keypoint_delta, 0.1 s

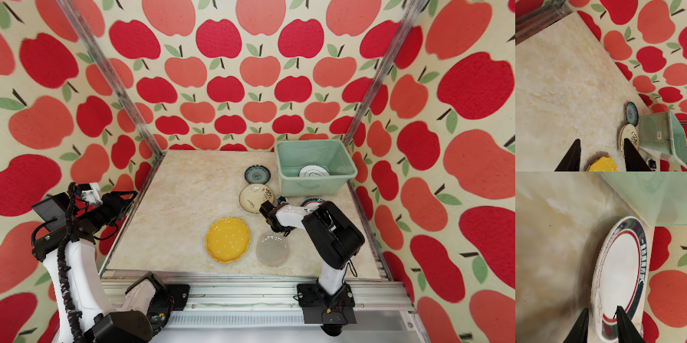R 202 762 345, 69 59 42, 60 -79 14, 27. L -439 527 315, 14 49 86, 60 -73 32, 40. Camera 793, 0 77 63, 100 0 0

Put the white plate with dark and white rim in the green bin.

R507510508502497501498504499 L500500500503497501497504498
